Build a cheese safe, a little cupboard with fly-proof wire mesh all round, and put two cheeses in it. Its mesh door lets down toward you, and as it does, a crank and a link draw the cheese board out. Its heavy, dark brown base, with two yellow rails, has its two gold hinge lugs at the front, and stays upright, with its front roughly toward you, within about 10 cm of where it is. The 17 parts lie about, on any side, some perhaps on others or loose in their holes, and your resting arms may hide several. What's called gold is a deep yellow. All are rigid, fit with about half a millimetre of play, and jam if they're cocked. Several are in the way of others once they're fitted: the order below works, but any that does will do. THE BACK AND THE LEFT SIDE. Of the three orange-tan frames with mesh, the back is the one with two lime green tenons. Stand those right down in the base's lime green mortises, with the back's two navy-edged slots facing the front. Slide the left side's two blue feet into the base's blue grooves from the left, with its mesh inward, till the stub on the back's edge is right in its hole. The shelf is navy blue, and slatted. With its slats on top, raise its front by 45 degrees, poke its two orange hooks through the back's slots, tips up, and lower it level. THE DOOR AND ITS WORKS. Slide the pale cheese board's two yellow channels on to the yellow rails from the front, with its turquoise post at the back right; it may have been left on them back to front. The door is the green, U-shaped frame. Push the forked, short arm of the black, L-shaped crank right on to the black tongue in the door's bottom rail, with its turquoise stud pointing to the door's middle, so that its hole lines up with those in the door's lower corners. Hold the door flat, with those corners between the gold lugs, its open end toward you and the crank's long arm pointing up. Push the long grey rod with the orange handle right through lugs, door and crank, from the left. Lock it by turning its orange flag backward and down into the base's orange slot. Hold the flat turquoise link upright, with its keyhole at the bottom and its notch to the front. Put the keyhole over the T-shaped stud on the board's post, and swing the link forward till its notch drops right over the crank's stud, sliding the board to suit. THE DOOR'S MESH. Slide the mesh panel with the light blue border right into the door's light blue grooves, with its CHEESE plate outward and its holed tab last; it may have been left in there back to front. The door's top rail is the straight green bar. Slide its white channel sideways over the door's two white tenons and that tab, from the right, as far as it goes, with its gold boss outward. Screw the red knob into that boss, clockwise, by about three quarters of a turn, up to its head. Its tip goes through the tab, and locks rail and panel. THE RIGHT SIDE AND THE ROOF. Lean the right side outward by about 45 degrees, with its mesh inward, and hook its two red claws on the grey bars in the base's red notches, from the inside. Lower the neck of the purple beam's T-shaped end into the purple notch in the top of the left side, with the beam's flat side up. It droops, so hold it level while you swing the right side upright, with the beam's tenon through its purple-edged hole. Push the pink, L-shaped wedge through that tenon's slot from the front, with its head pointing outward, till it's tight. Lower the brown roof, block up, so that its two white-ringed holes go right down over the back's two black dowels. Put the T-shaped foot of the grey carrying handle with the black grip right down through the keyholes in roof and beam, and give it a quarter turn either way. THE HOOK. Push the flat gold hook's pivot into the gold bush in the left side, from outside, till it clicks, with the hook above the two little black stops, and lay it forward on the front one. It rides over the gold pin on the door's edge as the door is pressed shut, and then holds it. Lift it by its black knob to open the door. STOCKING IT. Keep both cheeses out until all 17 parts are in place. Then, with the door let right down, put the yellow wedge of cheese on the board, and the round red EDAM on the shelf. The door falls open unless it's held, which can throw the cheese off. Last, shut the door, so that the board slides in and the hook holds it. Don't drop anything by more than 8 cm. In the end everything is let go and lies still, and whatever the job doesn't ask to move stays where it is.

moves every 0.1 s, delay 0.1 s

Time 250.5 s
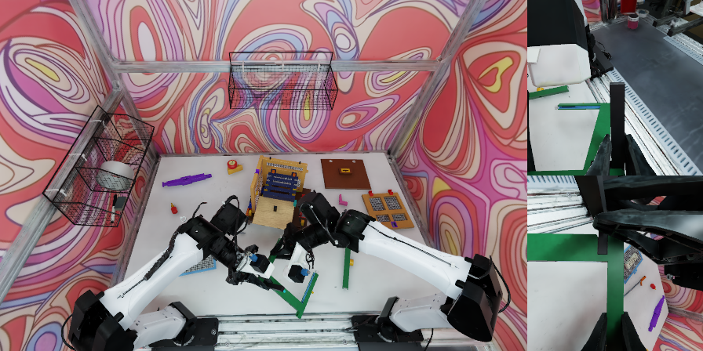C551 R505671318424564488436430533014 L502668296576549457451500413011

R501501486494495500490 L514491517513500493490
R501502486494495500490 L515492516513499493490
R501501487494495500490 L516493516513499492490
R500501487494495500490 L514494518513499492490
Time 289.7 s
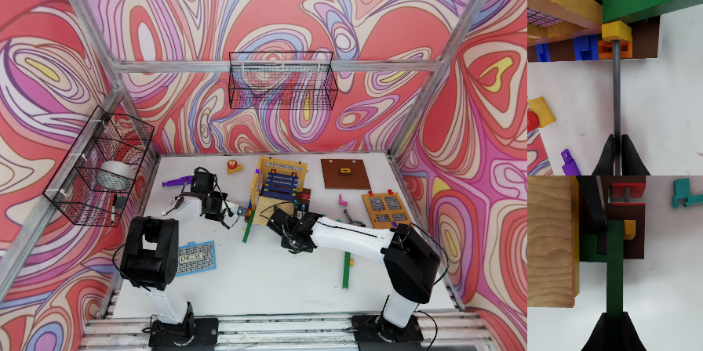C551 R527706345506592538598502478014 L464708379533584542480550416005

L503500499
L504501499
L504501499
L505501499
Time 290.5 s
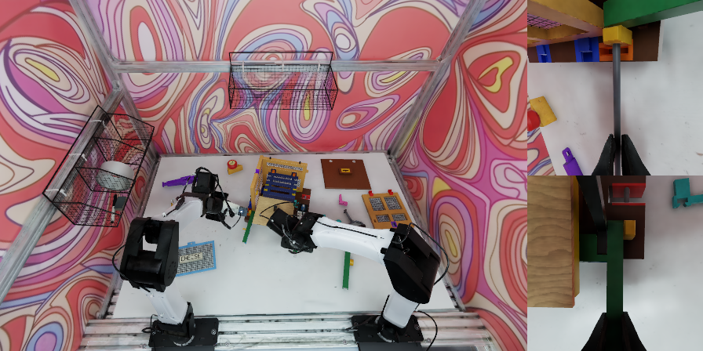C551 R527706345506592538598502478014 L464708379531585543480550416005

L509502499
L510502498499501498495
L511502498499502498495
L512502498499502498495
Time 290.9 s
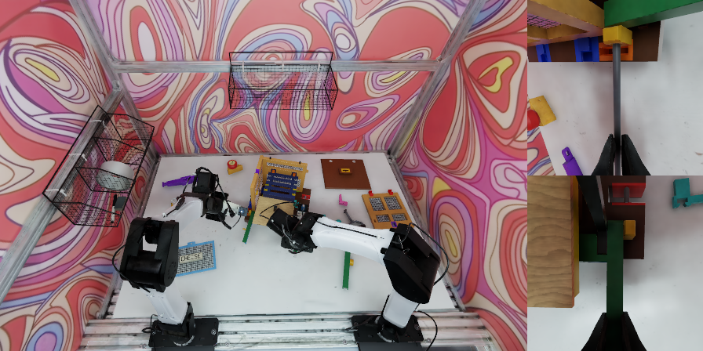C551 R527706345507592538598502479014 L464707378531585543481550416005

L512502498499502497495
L512502498499502497495
L512502499499502497495
L512502499499502497495
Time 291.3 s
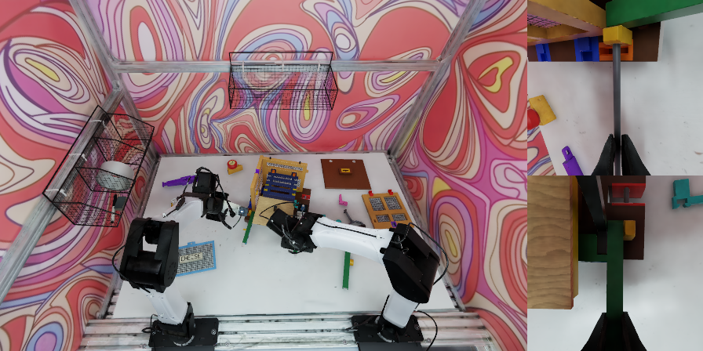C551 R527706345507592538598501479014 L464707378530585543481550415005

L512502499499503497495
L512502499499503497495
L512502499499503497495
L512502499499503497495
L505502500499502497495
L500501501499502497495
L498501501499502497495
L500501500499503497495
L501500499499503498495
L503500499499503498495
L503500498499503498495
L502500499499503498495
L502500499499503498495
L503501499499503498495
L504501499499503498495
L504501499499503498495
L505501499499502498495
L506501499499502498495
L507501499499502498495
L508502499499502498495
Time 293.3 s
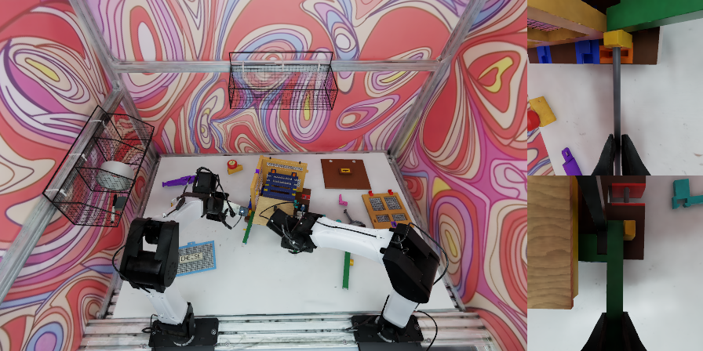C551 R527706345507592538598501479014 L465707378531585543481550415005

L507502499499502497495
L506502499499502497495
L506502499499502497495
L507502499499502497495
L508502499499502497495
L508502499499502497495
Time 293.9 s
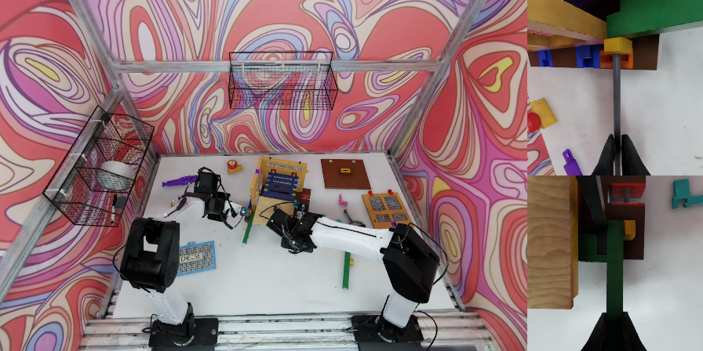C551 R527706345507592538598501479014 L466707378531585543480550416005

L507502499499502497495
L505502499499502497495
L505502499499502497495
L505502499499502497495
L505502499499502497495
L505502499499501498495
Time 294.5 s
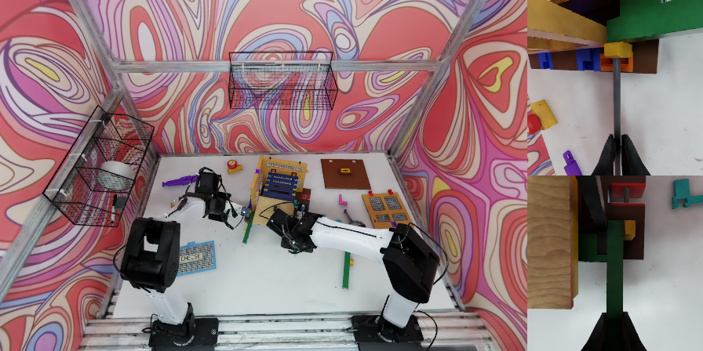C551 R527706345507592538598501479014 L466707378532585543480550416005

L503501499
L502501499
L502501499
L502501499
L502501499
L502501499
L502501499
L502501499
L502501499
L506501498499501499495
L510501497
L513501496499502498495
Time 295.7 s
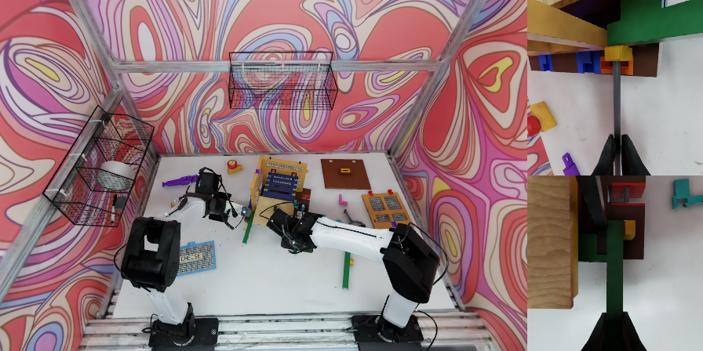C551 R527706345507592538598502479014 L467708378532585542481550415005

L517500496499502498495
L518500496500503498495
L518500496
L512499496
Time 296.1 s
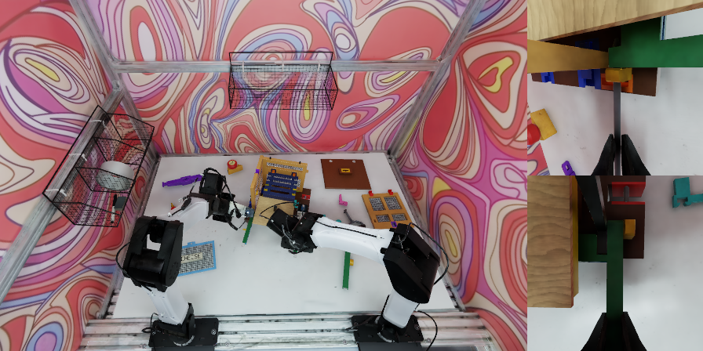C551 R527706345506592538598502478014 L472708377535584541481550415005

L512499496
L511499496
L511498496
L511498496
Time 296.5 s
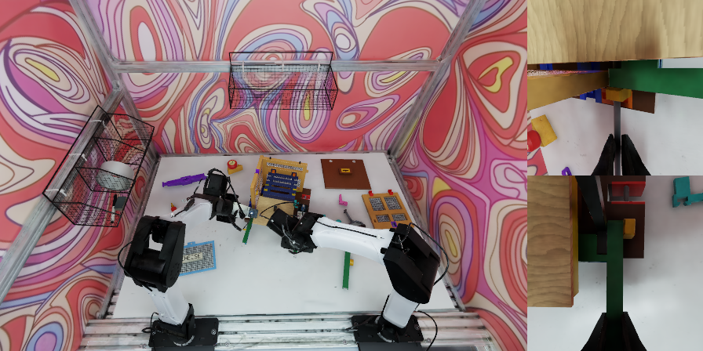C551 R527706345506592538598502478014 L475708377536584541481550415005

L511498496
L510499497
L506498498
L505499498500499502495
